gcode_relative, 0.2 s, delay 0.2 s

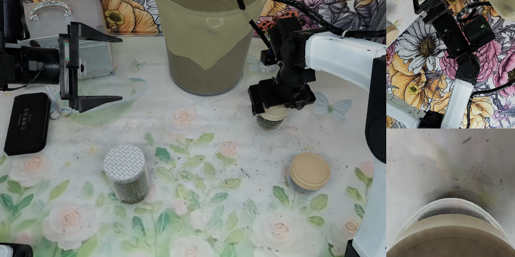R 400 -204 69, 20 5 -98, 24 -97 0, 93. L 302 130 291, 25 -93 -28, 71 -3 71, 94. Camera -120 -3 704, 58 -1 -81, 0 -100 1

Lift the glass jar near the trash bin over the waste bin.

T1 G91 G1 X0.4 Y0.3 Z0.2 A0.0 B-0.1 C0.0 S94.4
T2 G91 G1 X0.0 Y0.0 Z0.0 A0.0 B0.0 C0.0 S94.4
